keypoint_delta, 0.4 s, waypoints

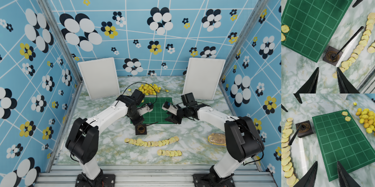R 160 805 458, -64 73 24, 33 -2 94, 46. L -19 776 417, 25 96 15, 48 1 -88, 43. Camera 882, -1 78 62, 100 1 0

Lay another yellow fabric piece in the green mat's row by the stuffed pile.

R500500500499500496501500504 L525539452428505444519508465
